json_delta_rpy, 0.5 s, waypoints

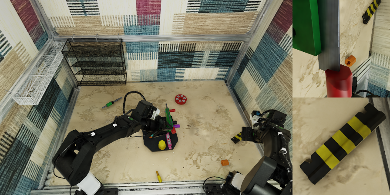R 224 -464 118, 42 -21 -88, -25 -96 11, 70. L 249 -41 165, 4 -84 -54, 4 -54 84, 44. Camera -147 70 872, 65 -2 -76, -4 -100 -1

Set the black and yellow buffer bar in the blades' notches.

{"right": {"position": {"x": 19.4, "y": 7.5, "z": -26.3}, "rotation": {"roll": 9.9, "pitch": 6.9, "yaw": -31.7}}, "left": {"position": {"x": 0.0, "y": 0.0, "z": -0.1}, "grip": 0.48}}
